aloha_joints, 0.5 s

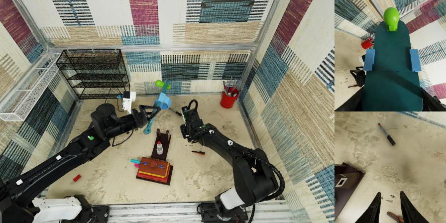R joints 24 85 56 -21 11 2, 374 -178 132, 63 7 -77, 26 -96 12, 33. L joints -42 73 64 3 19 -58, 284 -19 380, 49 -87 -10, -39 -31 87, 78. Camera -122 -65 881, 63 0 -77, -3 -100 -2
[-0.730, 1.266, 1.124, 0.048, 0.327, -1.015, 0.83, 0.414, 1.483, 0.970, -0.365, 0.187, 0.035, 0.35]

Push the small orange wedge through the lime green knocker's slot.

[-0.730, 1.266, 1.124, 0.048, 0.327, -1.015, 0.39, 0.418, 1.563, 1.099, -0.743, 0.229, -0.299, 0.35]
